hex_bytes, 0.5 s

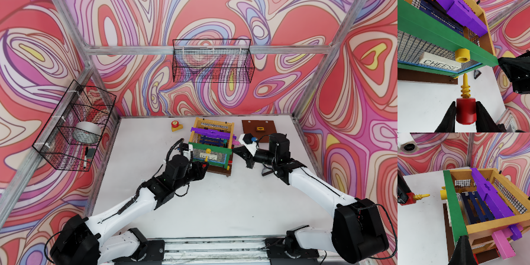R 150 683 456, -83 32 45, 45 -7 89, 0. L 19 699 394, 63 45 63, 70 -69 -21, 21. Camera 905, 0 77 63, 100 1 0

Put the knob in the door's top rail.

800800800800801800FFF84D7E385583B77185CFFF
